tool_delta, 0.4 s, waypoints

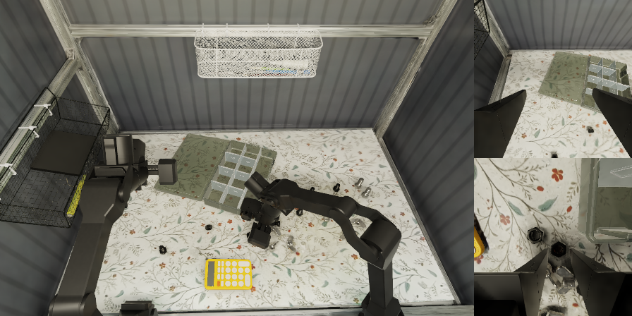R 74 858 410, -20 98 7, 32 0 95, 29. L -242 595 459, 0 65 76, 100 -1 1, 86. Camera 887, 0 77 63, 100 0 0

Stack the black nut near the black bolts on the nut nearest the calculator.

R499500512500500500501 L500500500500500500500
